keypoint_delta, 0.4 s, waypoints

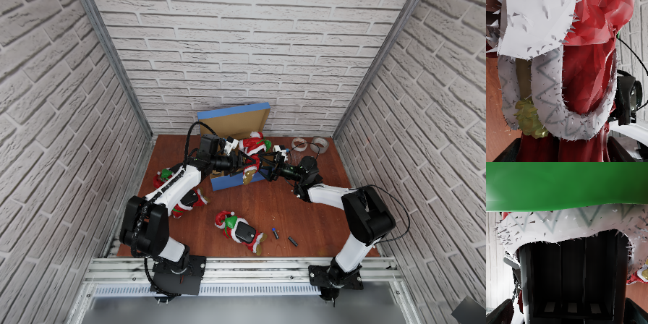R 94 632 483, -96 -8 27, -5 99 9, 92. L 48 629 467, 93 33 19, 36 -91 -19, 69. Camera 886, 3 79 61, 100 -4 0

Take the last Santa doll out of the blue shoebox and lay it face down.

R497502504500505504501497501 L500500500496510502504490498
